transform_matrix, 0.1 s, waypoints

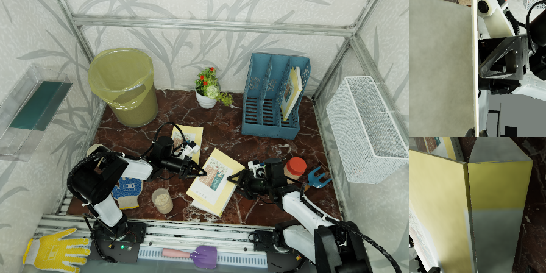R 191 -121 80, 22 83 -52, -26 -46 -85, 62. L 208 -1 118, -18 -96 -20, -9 -18 98, 2. Camera -143 -29 938, 54 3 -84, 6 -100 0
right matrix: 0.940 -0.262 0.219 0.191 -0.322 -0.464 0.825 -0.121 -0.115 -0.846 -0.520 0.080; gripper: 0.062
left matrix: 0.979 -0.094 -0.178 0.208 -0.193 -0.183 -0.964 -0.001 0.058 0.979 -0.197 0.118; gripper: 0.002

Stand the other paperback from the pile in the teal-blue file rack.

right matrix: 0.924 -0.221 0.313 0.212 -0.382 -0.451 0.807 -0.114 -0.037 -0.865 -0.501 0.081; gripper: 0.048
left matrix: 0.980 -0.097 -0.174 0.210 -0.190 -0.193 -0.963 -0.002 0.060 0.976 -0.207 0.110; gripper: 0.000
